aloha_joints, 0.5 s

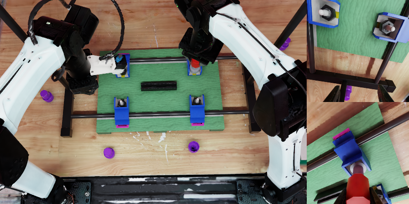R joints 30 123 112 -79 -2 57, 366 -103 113, -1 2 -100, -48 -88 -2, 30. L joints -20 99 84 -76 -1 57, 294 201 133, 0 0 -100, -97 -23 0, 49. Camera -7 3 846, 32 3 -95, -1 -100 -3
[-0.355, 1.727, 1.474, -1.321, -0.013, 0.998, 0.52, 0.516, 2.142, 1.961, -1.387, -0.031, 0.995, 0.32]

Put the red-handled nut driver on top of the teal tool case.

[-0.355, 1.727, 1.474, -1.321, -0.013, 0.998, 0.53, 0.522, 2.160, 1.978, -1.381, -0.020, 2.015, 0.19]
